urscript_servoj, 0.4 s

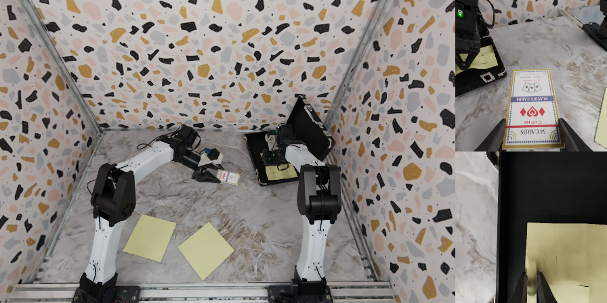R joints 2 123 92 -31 -13 -3, 515 -250 63, 45 24 -86, 19 -97 -17, 8. L joints -27 130 108 -48 58 69, 378 -42 146, -22 -85 -48, -96 26 -2, 52. Camera -125 -54 887, 64 -2 -77, -1 -100 2
servoj([0.0331, 2.1452, 1.6059, -0.5476, -0.2229, -0.0580]) # right
rq_move(235) # right
servoj([-0.4762, 2.2618, 1.8910, -0.8439, 1.0210, 1.2018]) # left
rq_move(127) # left

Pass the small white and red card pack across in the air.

servoj([0.0508, 2.1807, 1.5046, -0.3830, -0.2466, -0.0207]) # right
rq_move(254) # right
servoj([-0.4730, 2.2743, 1.9177, -0.9201, 1.0717, 1.2230]) # left
rq_move(228) # left
